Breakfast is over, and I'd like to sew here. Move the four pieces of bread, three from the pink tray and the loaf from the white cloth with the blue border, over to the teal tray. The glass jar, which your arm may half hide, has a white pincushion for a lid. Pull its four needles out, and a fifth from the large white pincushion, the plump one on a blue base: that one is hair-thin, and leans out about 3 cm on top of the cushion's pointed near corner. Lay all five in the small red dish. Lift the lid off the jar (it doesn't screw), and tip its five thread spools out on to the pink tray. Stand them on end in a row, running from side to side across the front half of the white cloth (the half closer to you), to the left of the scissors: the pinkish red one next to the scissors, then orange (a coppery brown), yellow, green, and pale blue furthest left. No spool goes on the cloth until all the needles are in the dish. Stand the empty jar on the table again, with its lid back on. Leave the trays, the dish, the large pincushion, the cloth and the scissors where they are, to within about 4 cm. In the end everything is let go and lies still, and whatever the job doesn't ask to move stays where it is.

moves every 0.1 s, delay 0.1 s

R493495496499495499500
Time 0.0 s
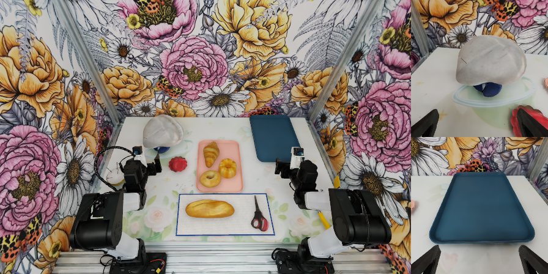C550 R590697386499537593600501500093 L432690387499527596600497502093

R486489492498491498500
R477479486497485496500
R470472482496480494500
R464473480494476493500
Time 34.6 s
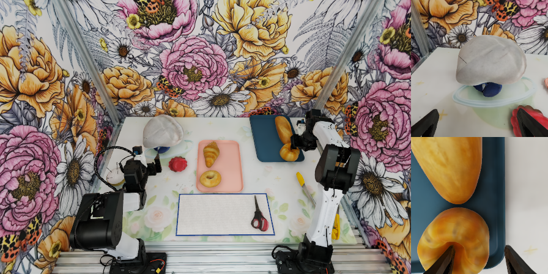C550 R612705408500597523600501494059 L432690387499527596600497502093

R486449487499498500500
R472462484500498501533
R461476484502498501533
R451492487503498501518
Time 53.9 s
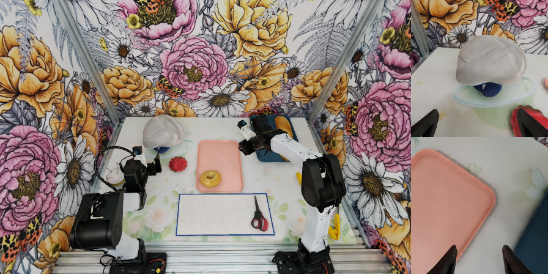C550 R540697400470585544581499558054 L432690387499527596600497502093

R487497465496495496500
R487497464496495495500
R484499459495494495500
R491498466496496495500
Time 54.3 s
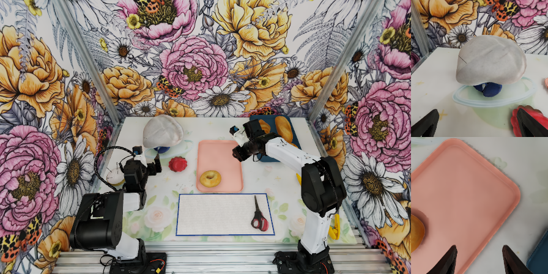C550 R532697392468587539576499565054 L432690387499527596600497502093

R490498465496496496500
R490499464496496495500
R486499459495495495500
R491498466496497496500
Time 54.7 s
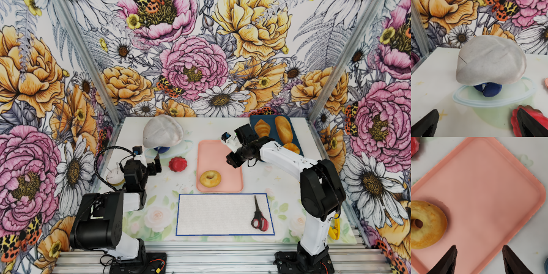C550 R524698383468589534570498572054 L432690387499527596600497502093

R491498465496497496500
R491499464495497495500
R487500460495496495500
R493499468496497496500
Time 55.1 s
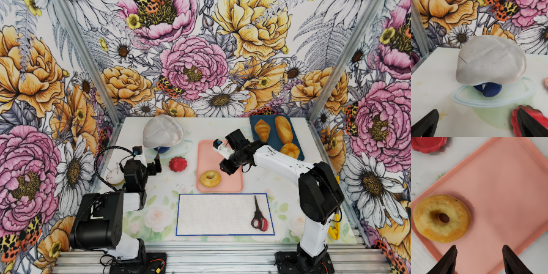C550 R516698374467590528563499577054 L432690387499527596600497502093

R493498469496498496500
R496498472496499496500
R496497472496499496500
R496496474496498496500
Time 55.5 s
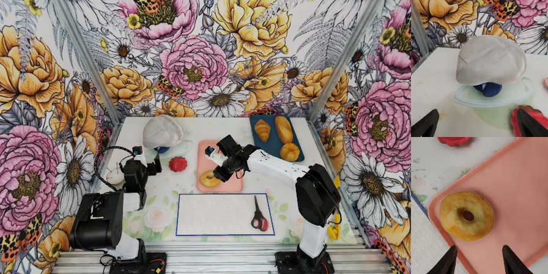C550 R510699366467592523558500581054 L432690387499527596600497502093

R499495478497499496500
R501494484498501497500
R502494487498501497500
R503494489499501497500
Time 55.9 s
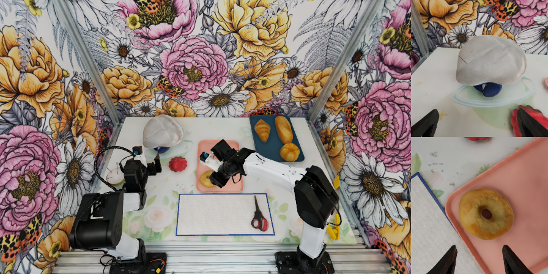C550 R506700360468593519554502584054 L432690387499527596600497502093

R503494490499501497500
R504496490499502497500
R504497490498502497500
R504497491498502497500
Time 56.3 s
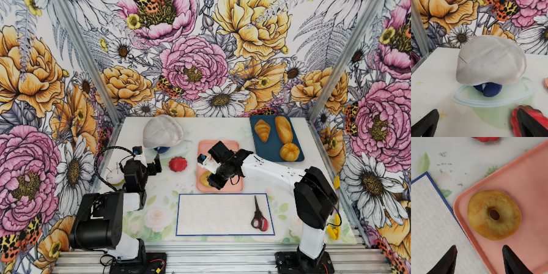C550 R504699358467593518553502585054 L432690387499527596600497502093

R506497494499502497500
R508497496499503497500
R509499497499503497500
R509499497499503497500
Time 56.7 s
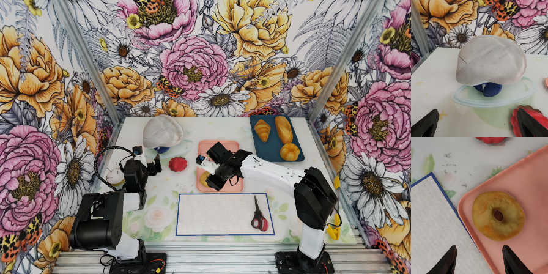C550 R503699357467593518552502585054 L432690387499527596600497502093

R509498497499503497500
R509499497499503497500
R508498497499502498500
R506497498
R504497499
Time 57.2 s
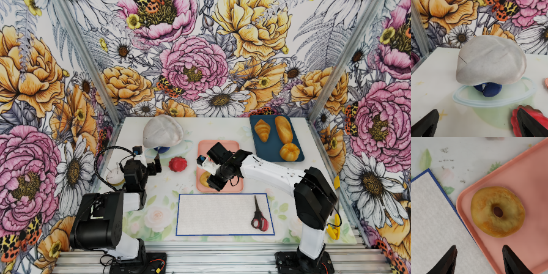C550 R505699356470594517554502584054 L432690387499527596600497502093

R503496500
R502496500
R501496500
hold
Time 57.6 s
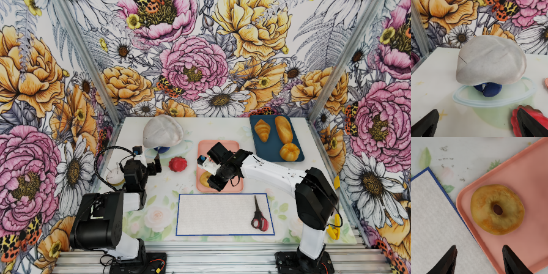C550 R505698356470594518554502584054 L432690387499527596600497502093

hold
R500503499
R500503499
R500503499
R500502499
R501503499
R500502500
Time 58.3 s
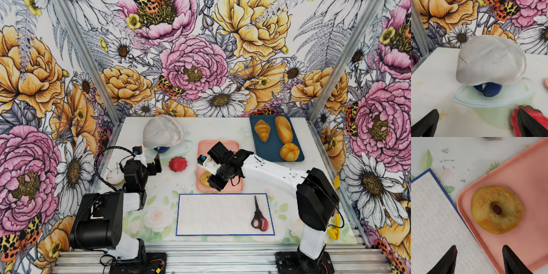C550 R506698356470594518554502584054 L432690387499527596600497502093

hold
hold
hold
R491507506498500496500
R482514511496500492500
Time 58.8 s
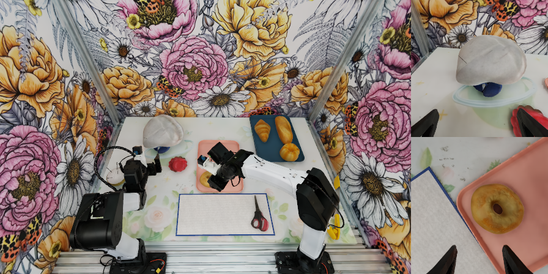C550 R506698356470594517554502584054 L432690387499527596600497502093

R476523516494500490500
R479531512493500489500
R491529504493501490500
R498525500495501492500
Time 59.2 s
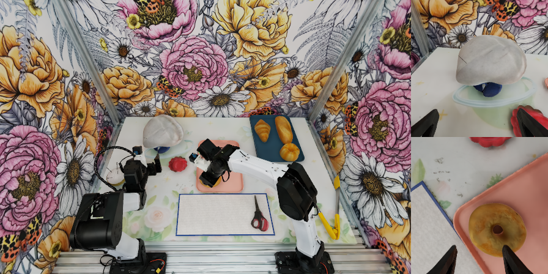C550 R498704362477596513553502585054 L432690387499527596600497502093

R500521499497501495500
R499520500498501496500
R498519500498501497500
R498520501
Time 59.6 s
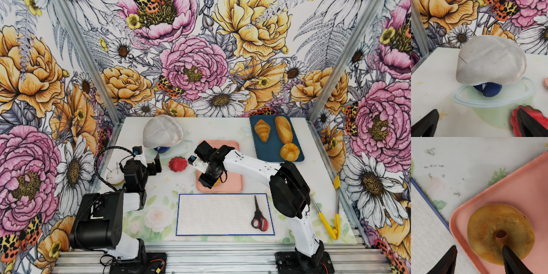C550 R498708361480597511554502584054 L432690387499527596600497502093

R498519501
R498520501
R499522500
R500525499498500497500
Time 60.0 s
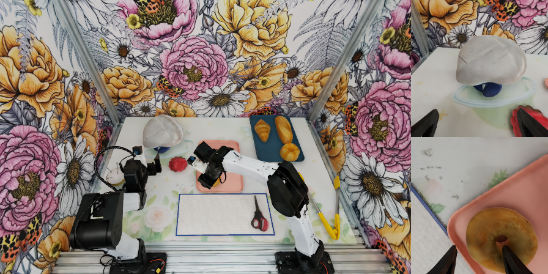C550 R497709362479597512554501584054 L432690387499527596600497502093

R500524499498500497500
R500520498498500497500
R501517498
R501515498498501498495
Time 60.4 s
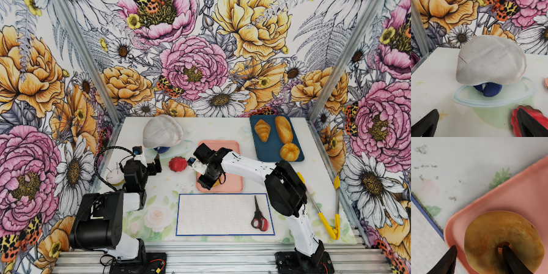C550 R497711362479597512554502584054 L432690387499527596600497502093

R501515498498501498495
R502515497498500497490
R502513497498500497490
R502510497498500498490
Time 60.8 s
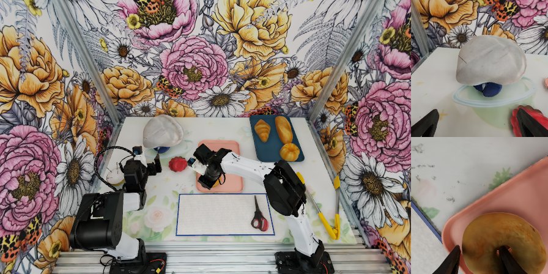C550 R497714363480597512554501584042 L432690387499527596600497502093

R501506497499500499490
R501504497499500499490
R502503497499500499490
R502503498499500499495
